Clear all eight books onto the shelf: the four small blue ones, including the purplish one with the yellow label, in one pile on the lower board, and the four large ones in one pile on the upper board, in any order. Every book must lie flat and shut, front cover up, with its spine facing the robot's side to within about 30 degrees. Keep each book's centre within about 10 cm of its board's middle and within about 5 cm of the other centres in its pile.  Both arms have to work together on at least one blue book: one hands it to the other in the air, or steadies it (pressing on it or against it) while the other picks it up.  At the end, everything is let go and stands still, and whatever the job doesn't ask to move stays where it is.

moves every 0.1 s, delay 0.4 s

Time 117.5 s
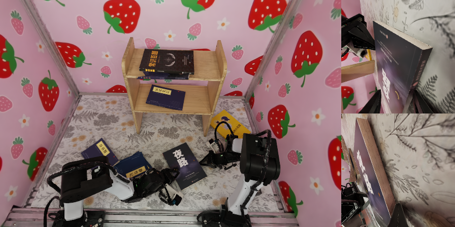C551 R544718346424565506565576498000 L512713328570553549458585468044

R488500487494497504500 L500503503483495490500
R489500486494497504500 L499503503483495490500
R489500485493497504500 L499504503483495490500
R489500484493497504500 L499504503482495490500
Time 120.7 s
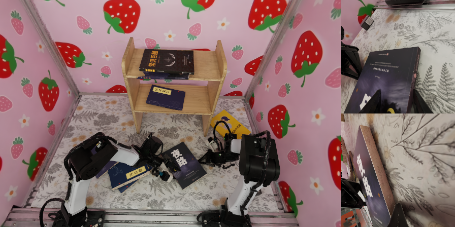C551 R542718348425566510566575502000 L513713329583547469444561443045

R490500480491498504500 L501488503530491499500
R492500482491498504500 L503484508526485499500
R496500487493499503500 L505484513520486498500
R499500494496500501500 L505485515513489497500
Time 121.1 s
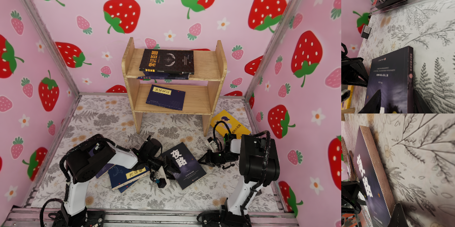C551 R542718348425565509566576502000 L513713327583550475444574463045

L505485515509493496500
R501499503 L504484513507495496500
R502499504 L504484510507496495500
R502499504 L504485509506497495500
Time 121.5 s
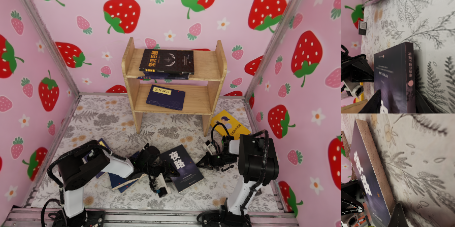C551 R539718342422563502563578496000 L512713326583555492445579474045

R501499504 L504485507505498496500
R501499504 L505485506504499496500
R501499504 L505486503503500496500
R501499504 L505487502502501496500
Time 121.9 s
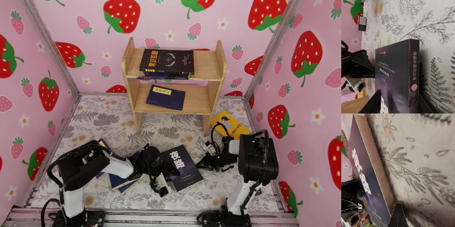C551 R539718342422563502563578496000 L512713327583556497445580474045

R501499504 L504491500501501496500
R501499504 L503494499501501497500
R501500503 L503496499
R501499503 L501499498
